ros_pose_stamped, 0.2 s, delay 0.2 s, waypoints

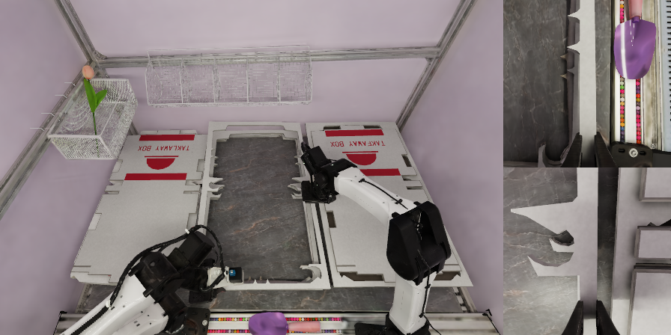R 389 -95 86, 27 7 -96, 10 -99 -4, 13. L 77 171 100, 6 -48 -88, -99 -11 -1, 12. Camera -93 46 876, 60 8 -79, 9 -100 -3
right_pose: {position: {x: 0.3888, y: -0.0950, z: 0.0862}, orientation: {x: -0.989, y: -0.049, z: -0.138, w: 0.027}}
right_gripper: {position: 0.0125}
left_pose: {position: {x: 0.0774, y: 0.1707, z: 0.1004}, orientation: {x: 0.720, y: -0.648, z: 0.187, w: 0.163}}
left_gripper: {position: 0.0123}

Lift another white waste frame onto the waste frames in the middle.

right_pose: {position: {x: 0.3891, y: -0.0932, z: 0.0558}, orientation: {x: -0.989, y: -0.042, z: -0.139, w: 0.014}}
right_gripper: {position: 0.0000}
left_pose: {position: {x: 0.0837, y: 0.1753, z: 0.0640}, orientation: {x: 0.716, y: -0.659, z: 0.177, w: 0.150}}
left_gripper: {position: 0.0000}
